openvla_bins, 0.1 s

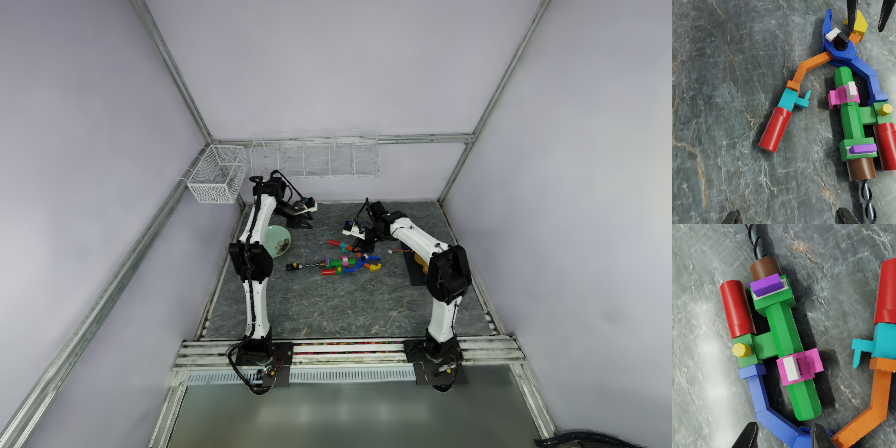R 79 102 880, -59 50 63, 24 -64 73, 26. L -111 -7 873, 72 41 57, 1 81 -59, 41. Camera 889, -1 -62 -78

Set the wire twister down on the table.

132 127 127 122 139 135 82 128 128 128 128 128 128 114
